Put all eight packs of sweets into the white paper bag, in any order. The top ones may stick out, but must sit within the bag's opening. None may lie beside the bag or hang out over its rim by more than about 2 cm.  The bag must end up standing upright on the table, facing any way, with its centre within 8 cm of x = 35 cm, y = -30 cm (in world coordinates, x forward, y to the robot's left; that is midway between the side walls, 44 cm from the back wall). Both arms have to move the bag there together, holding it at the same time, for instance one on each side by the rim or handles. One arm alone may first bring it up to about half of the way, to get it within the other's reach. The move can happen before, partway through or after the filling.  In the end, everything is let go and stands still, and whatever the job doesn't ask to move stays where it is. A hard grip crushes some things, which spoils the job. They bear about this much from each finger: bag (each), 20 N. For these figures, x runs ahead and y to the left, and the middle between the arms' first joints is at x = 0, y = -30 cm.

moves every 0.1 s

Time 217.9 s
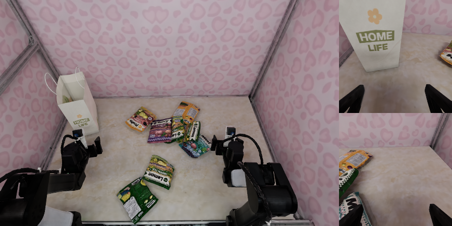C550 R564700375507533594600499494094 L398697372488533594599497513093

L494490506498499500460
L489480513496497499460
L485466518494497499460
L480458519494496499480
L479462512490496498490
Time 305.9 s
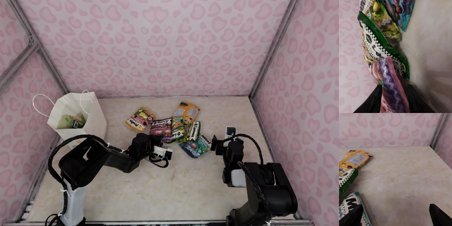C550 R564700375507533594600499493094 L487712381556546569483588456040

L499501503
L499501502
L499501502
L498501501
hold
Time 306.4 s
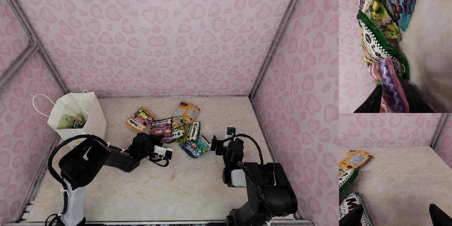C550 R564700375507533594600499493094 L487713381555547569483587454040

hold
hold
hold
L500500501500500500495
L500499501500500500495
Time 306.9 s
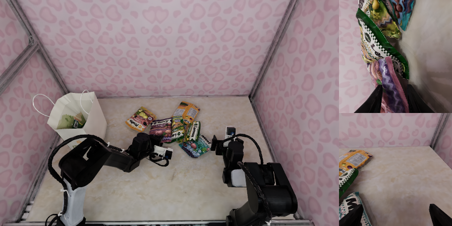C550 R564700375507533594600499493094 L487713381555547569484587454037

L500499500500500500494
L500500500500500500494
L500500500500500500494
L500499501500500500494
L501498501501500500494
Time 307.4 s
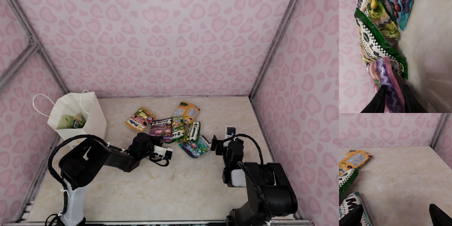C550 R564700375507533594600499493094 L487713381554548569483587453027

L501498501501500500494
L501497501501500499494
L501498501501500499494
L501497501501500499494
L501498501501500500494
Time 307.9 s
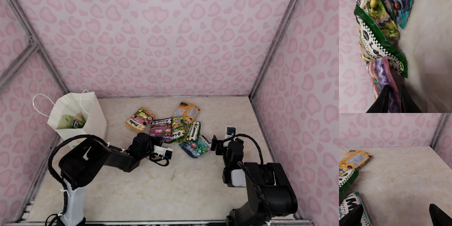C550 R564700375507533594600499493094 L486713381553548570484587453018

L501498501501501500494
L502498500501501500494
L502498500501501499494
L502498500501501499494
L502498500501501500507
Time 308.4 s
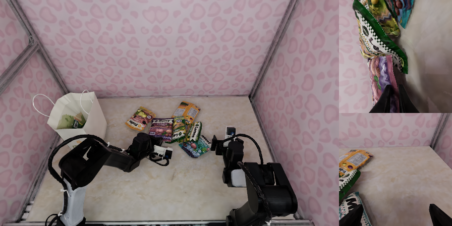C550 R564700375507533594600499493094 L486713382553547570484587453014

L502498499
L502499499500501500507
hold
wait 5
L500490491
L499480483
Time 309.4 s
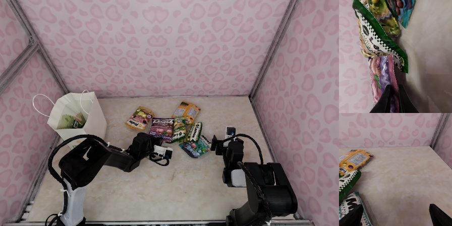C550 R564700375507533594600499493094 L486713381553548570484587453013

L497466479
L496453476
L493445486501498498500
L487447493500496497500
L479454504497492494507
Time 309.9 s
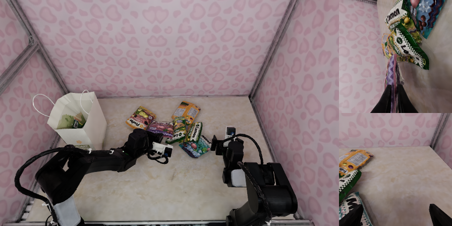C550 R564700375507533594600499493094 L487693376557543570485589457012

L476454513495490491500
L480466513496491492500
L483476510497492494500
L489486504498495496500
L492489502499496497500
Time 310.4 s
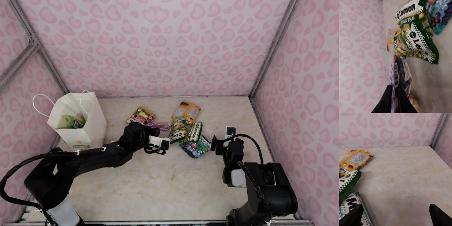C550 R564700375507533594600499493094 L484687378555545570491587452011

L493486503501496497500
L493484504502496496500
L493484505502496497500
L494487505502496497500
L495493504501497499500
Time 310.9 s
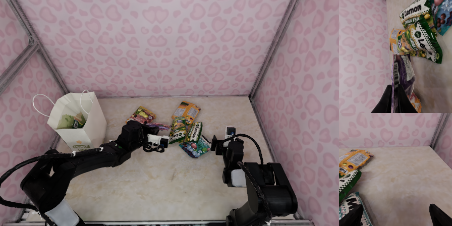C550 R564700375507533594600499493094 L483684378555543571495587452011

L498499502
L499500502
hold
hold
hold
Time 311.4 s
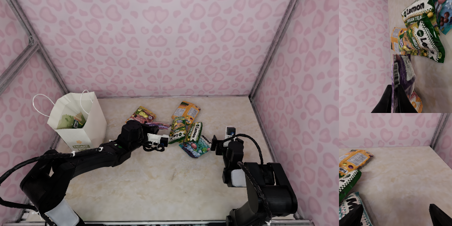C550 R564700375507533594600499493094 L482683379554542572496588452011

L500502500
hold
L488482499501497499500
L476462499501494497500
L466444495500490493500
L463435493499488490500
L464440488495487489500
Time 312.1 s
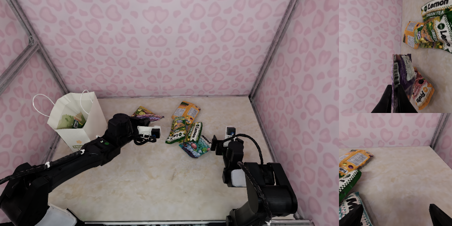C550 R564700375507533594600499493094 L472663378550536579508589455011

L463452484491487490500
L462461481487486490500
L461465480485485489500
L461464479485485488500
L461464478485484487500
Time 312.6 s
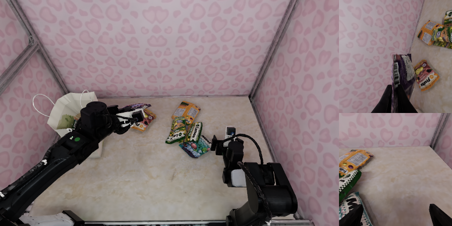C550 R564700375507533594600499493094 L457639372541534585531582452011

L461465475485484486500
L461467473484484486500
L460470470485484486500
L459472468485484485500
L458476467486484485500
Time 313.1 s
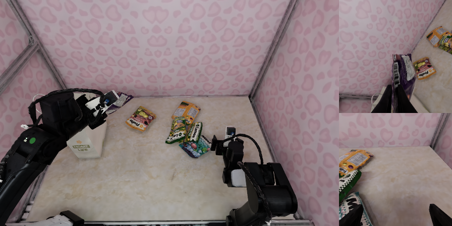C550 R564700375507533594600499493094 L440616361531534589557568454011

L457477467487484486500
L456478469488483486500
L456478471489482486500
L456481476490481486500
L457485481490480487500
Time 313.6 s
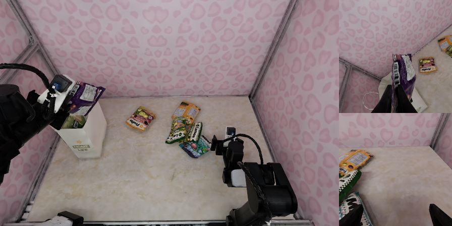C550 R564700375507533594600499493094 L420597348516531594579553469011

L459497495489480488500
L461507506487479489500
L463518519485480489500
L466525529484481489500
L477526526487487492500
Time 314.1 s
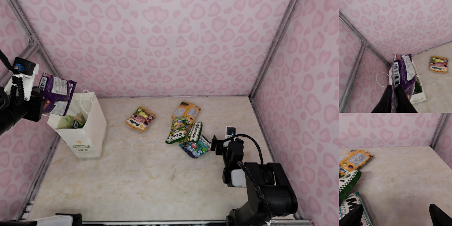C550 R564700375507533594600499493094 L403593349493538592592539491011

L481529528487489491500
L481528528489489491500
L480524529491489491500
L483531535489490490500
L486536537488490489500
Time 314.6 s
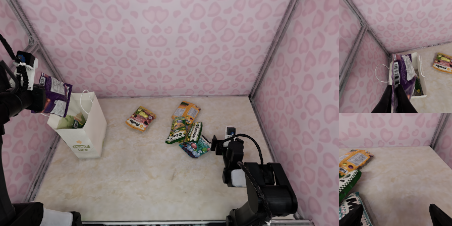C550 R564700375507533594600499493094 L395601359484549586596529501011

L488536536488491489500
L489539536488491488500
L489540535488490488500
L490542535488490487500
L492545535487491488500
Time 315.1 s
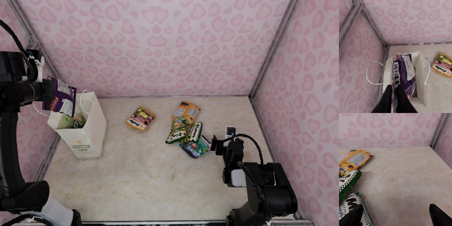C550 R564700375507533594600499493094 L390613371481561577598516511011

L493548533486492489500
L494549531486493490500
L501552525484497492500
L507554520482500494500
L511556516481503496500
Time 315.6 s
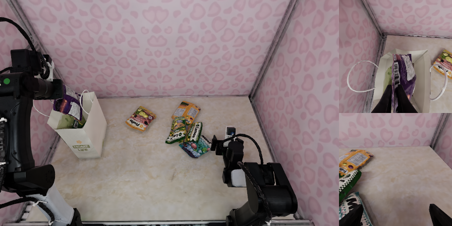C550 R564700375507533594600499493094 L388628381482574565598510516011

L514558514480504497500
L516560512480505497500
L516559510481505497500
L516563509480505497500
L514562509480505498500
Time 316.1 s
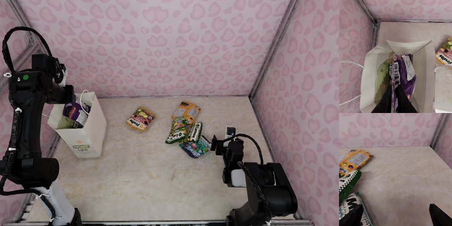C550 R564700375507533594600499493094 L391642385485583553599511511011

L513553507483504498500
L513551506483504499500
L513547504484504500500
L513545503484504500500
L510541501486504500500
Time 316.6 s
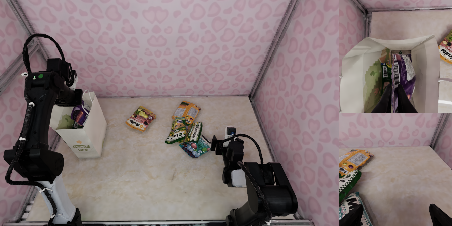C550 R564700375507533594600499493094 L395653389487589544599511507011

L508538499486503501500
L507534497487503502500
L507534497487503503500
L507534497487503503500
L507534497487503503500
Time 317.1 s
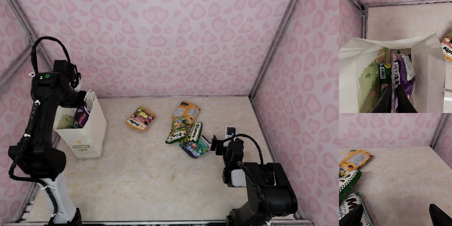C550 R564700375507533594600499493094 L396657390486590541599513505011

L506534496487503503500
L506534496486502503500
L505531495487502503500
L504529494488502503500
L504523493490502502500
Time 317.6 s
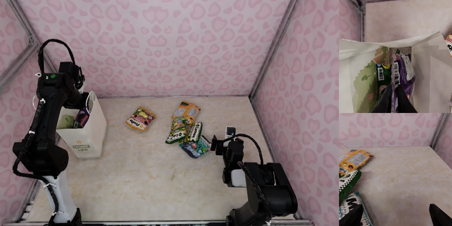C550 R564700375507533594600499493094 L397661391485591538599515504011

L503521493491502502500
L504521493491502501500
L504521493491502501500
L503519493491502501500
L502515494493501501500
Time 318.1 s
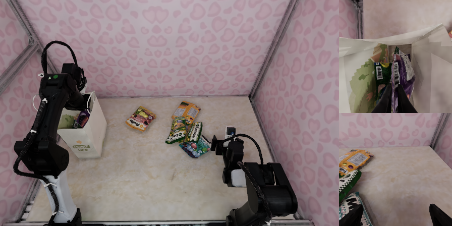C550 R564700375507533594600499493094 L397664390484593534599516503011

L501511496495501501500
L500505497497501500500
L500501498
hold
hold
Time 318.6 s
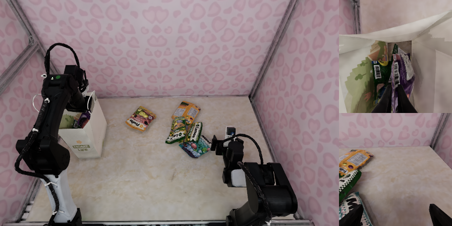C550 R564700375507533594600499493094 L398666389484594531599516502011

hold
hold
L500500500500500500516
L500499501501500500516
L500498502501500500510
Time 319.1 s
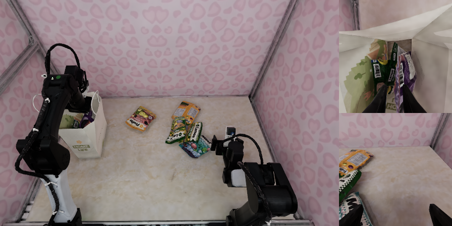C550 R564700375507533594600499493093 L398666389484594529599516501026

L500498502
L500498502
hold
hold
hold
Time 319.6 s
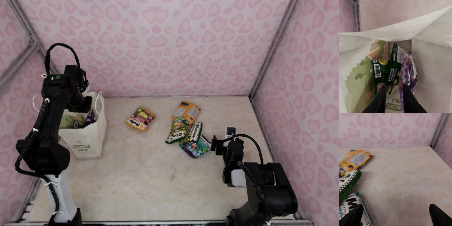C550 R564700375507533594600499493093 L398666389484594530599516501026

hold
hold
hold
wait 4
L497484497505499497510
L493469494510497494510
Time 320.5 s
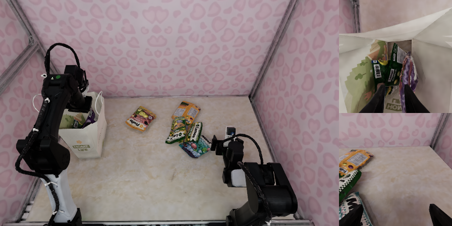C550 R564700375507533594600499493093 L398666389485594530599516501033

L499454485516495492506
L503440477521492491500
L516444468521489490500
L526458467517487488500
L531476468513486487500
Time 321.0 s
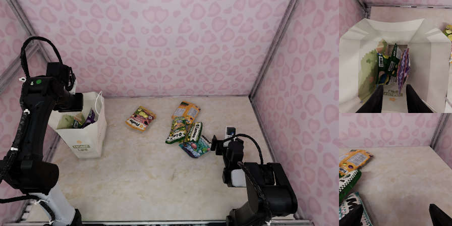C550 R564700375507533594600499493093 L400649379488588547599506513036

L525490481508490489500
L524493481508489489500
L525491478510488488500
L528489472511487487500
L533486471513486486500
